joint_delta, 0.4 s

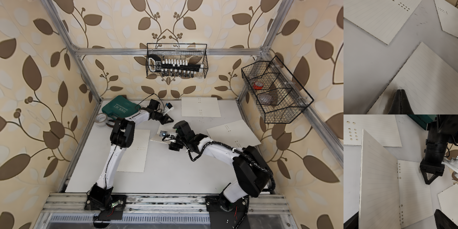R joints 41 87 53 -8 1 -44, 320 -33 125, 56 46 -69, 83 -25 50, 94. L joints -22 151 121 -25 47 19, 517 -28 17, 10 -82 -57, -86 -36 37, 0. Camera -142 -38 884, 64 1 -77, 1 -100 -1

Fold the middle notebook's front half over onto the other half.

R551474412570580454459 L500503493479502498500
